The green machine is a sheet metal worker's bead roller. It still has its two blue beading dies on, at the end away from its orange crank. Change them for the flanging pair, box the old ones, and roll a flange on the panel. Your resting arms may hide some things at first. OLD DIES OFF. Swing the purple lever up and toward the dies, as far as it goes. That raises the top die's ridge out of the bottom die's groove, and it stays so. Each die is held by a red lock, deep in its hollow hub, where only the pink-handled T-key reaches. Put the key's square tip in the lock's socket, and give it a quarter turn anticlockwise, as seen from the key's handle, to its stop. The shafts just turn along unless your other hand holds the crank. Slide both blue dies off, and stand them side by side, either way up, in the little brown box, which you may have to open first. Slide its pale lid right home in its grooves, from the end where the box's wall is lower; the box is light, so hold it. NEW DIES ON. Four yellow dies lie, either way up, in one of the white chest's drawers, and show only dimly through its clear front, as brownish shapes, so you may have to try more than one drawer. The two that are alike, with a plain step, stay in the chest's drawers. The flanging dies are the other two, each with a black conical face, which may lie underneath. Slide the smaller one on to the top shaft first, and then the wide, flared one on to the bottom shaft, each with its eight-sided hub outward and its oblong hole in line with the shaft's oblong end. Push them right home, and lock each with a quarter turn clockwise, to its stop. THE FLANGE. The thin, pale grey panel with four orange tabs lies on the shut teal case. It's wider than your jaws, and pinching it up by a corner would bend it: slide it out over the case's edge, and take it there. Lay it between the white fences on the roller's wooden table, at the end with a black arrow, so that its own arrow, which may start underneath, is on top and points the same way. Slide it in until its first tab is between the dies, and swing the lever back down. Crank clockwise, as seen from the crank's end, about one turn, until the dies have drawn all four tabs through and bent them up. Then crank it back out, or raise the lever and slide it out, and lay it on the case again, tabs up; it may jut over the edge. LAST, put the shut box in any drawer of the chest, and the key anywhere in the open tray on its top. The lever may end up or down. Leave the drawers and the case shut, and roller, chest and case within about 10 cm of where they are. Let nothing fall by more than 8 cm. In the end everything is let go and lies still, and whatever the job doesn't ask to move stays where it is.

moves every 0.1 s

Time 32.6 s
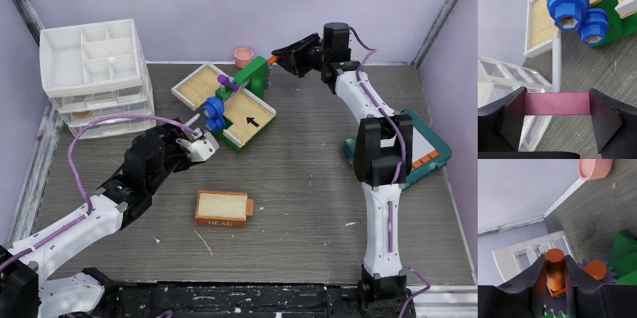C560 R527704446445542572531590470018 L467695377540530587552570452064

L501516502496501504490
L500513502497501504490
L502506503499501503490
L503501505
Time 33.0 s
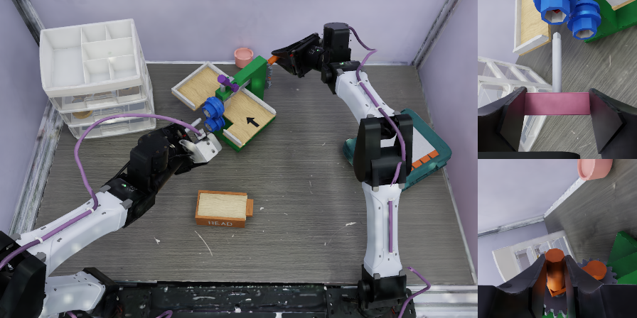C560 R527704446445542572531590470018 L467700378539534585550570449064

L505499506
L505496508
L503494506
L502493504
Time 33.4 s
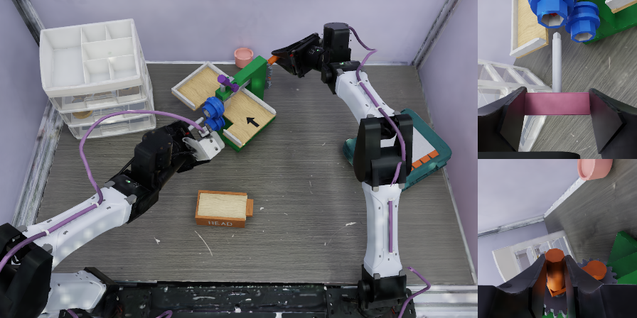C560 R527704446445542572531590470018 L469701380539535585550570448064

L500494502
L500494502
L500494502
L500495502
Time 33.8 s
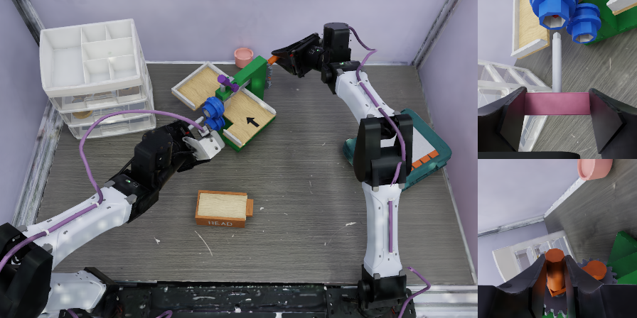C560 R527704446445542572531590470018 L469700380539535585550570449064

L500496501
L499497501
L499498500
hold
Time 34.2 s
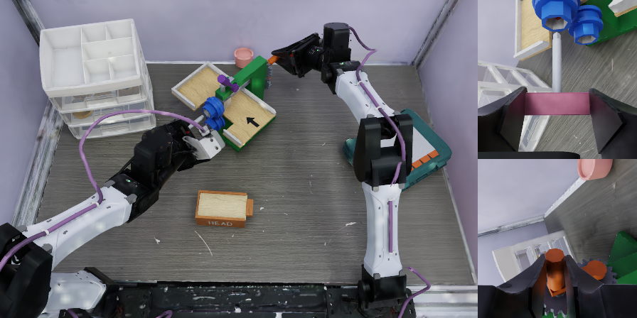C560 R527704446445542572531590470018 L469699380539534585549571449064

hold
hold
L502499503
L504499505
L504500505
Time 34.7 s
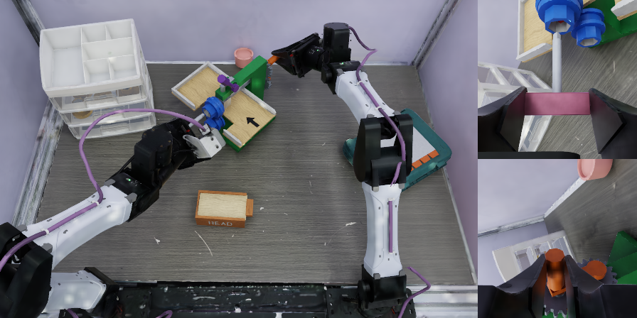C560 R527704446445542572531590470018 L469698381539533586549571450064

L503503503
L501504501
L503504502
L505503504
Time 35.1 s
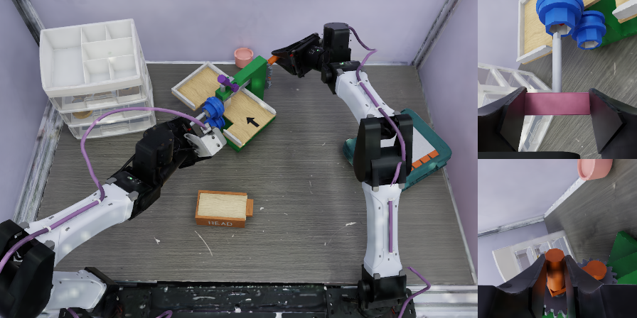C560 R527704446445542572531590470018 L470699382539534585549571449064

L505503504
L506502505
L506501505
L505501505
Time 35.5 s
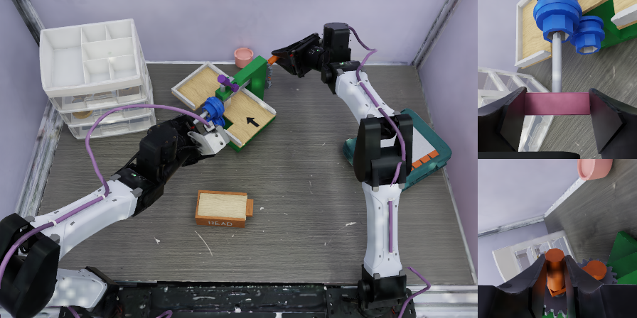C560 R527704446445542572531590470018 L472699383540534585549571449064

L503501503
hold
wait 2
L502501503
L504501505
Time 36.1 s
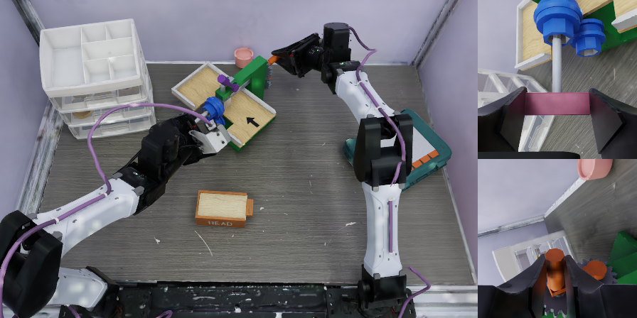C560 R527704446445542572531590470018 L472699384540534585549571449064

L506502507
L505501506
L502500504
hold
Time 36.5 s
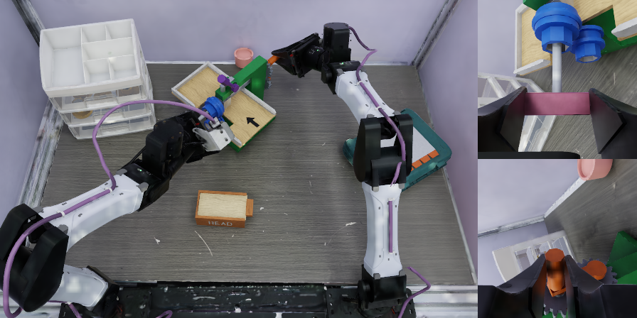C560 R527704446445542572531590470018 L474699386540534585548571449064

hold
hold
L500500501495499494490
L500500501491499490490
L500500501485499485490
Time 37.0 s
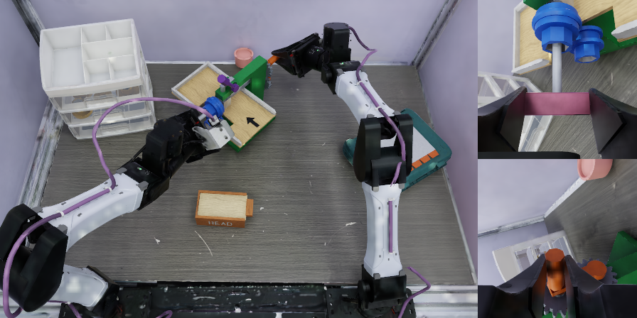C560 R527704446445542572531590470018 L474699386540536584551568447064

L501500501482500481490
L501501502480500478490
L501501502480500476490
L501501502479500476490
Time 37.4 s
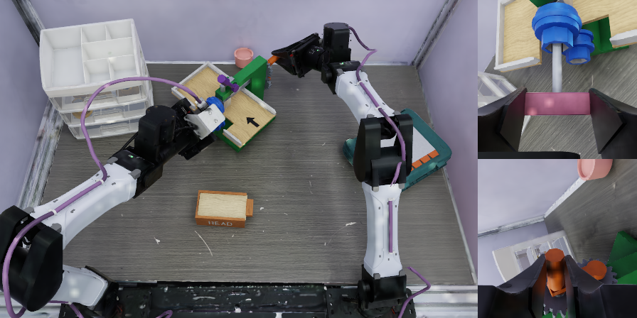C560 R527704446445542572531590470018 L473699386547542578562548437064

L501501502479500476490
L501501501479499477490
L501501501479499477490
L501501501479499477490
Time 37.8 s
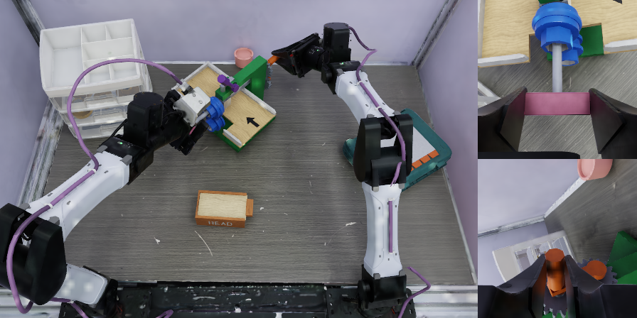C560 R527704446445542572531590470018 L473699386555546570569522431064

L501502502479499477490
L501502501479499477490
L501502501479499477490
L501502502479499477490
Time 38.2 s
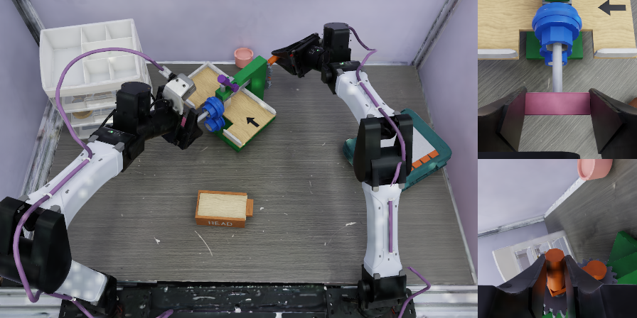C560 R527704446445542572531590470018 L473699387564546562572494431064

L501502502479499477490
L501502502479499477490
L501502501479499478490
L501502501479499478490
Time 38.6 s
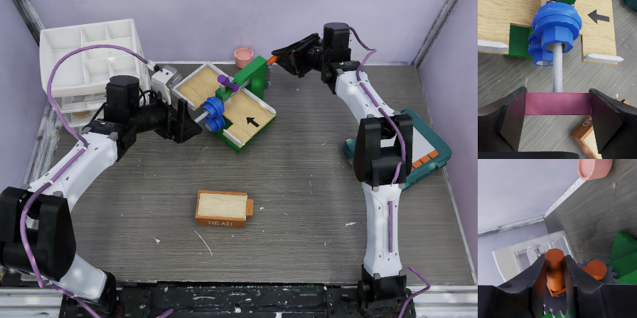C560 R527704446445542572531590470018 L472699387572543554568466435064

L501502502479499478490
L501502501479499478490
L501502502479499478490
L501503501479499478490
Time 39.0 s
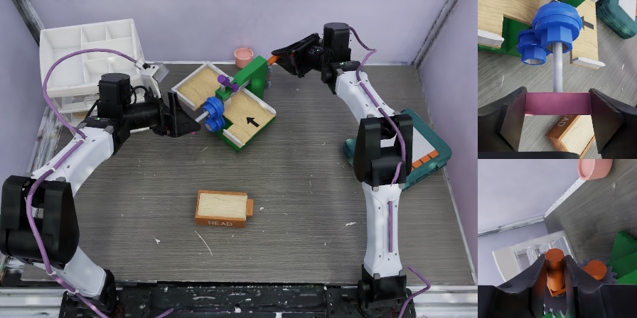C560 R527704446445542572531590470018 L472699387580537547560441445064

L501503502479499478490
L501503502479499479490
L502503501479499479490
L502502501480499480490
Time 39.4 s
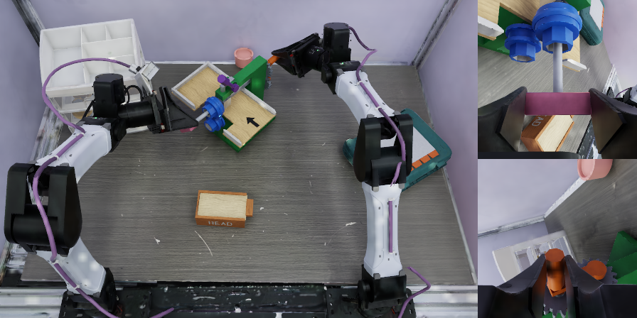C560 R527704446445542572531590470018 L471700388587529540545420460064

L501503501482499481490
L500502501488498486490
L501502501492498491490
R498500502 L501501501495498495490
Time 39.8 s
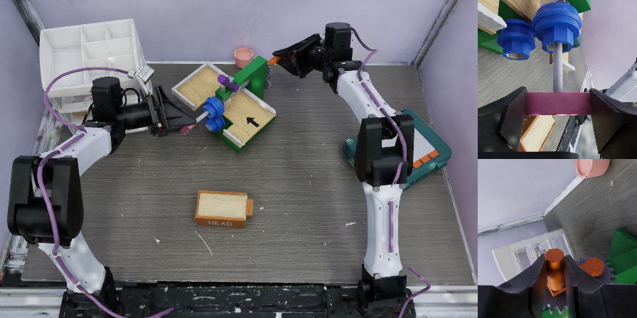C560 R527704446445543571531590469018 L471700388590523538536412469064

R497500503 L501501502497498497490
R497499503 L501502502497498498490
R497500503 L500502502498498498490
R497499503 L500502502498498498490
R497499503 L500502502498498498490
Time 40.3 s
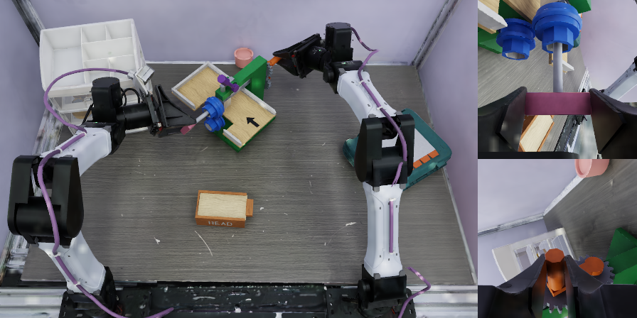C560 R527704446445543571531590469018 L471700388590522538535411470064

R497500503 L500502502498498498490
R497500503 L501502502
R497500503 L501502502
R497500503 L500502502
R497499503 L500502502
R497500503 L501502502503498503490
R497499503 L501501502508499508490
R497499504 L501500502512499512490
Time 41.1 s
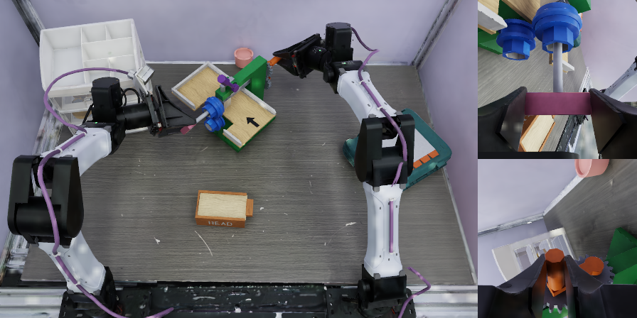C560 R528704446445543571531590469018 L471700388590523538536412468064

R497500504 L501500501515499516490
R497499503 L501500501512498514490
R497499503 L501500501508498511490
R497500503 L494500494505498507490
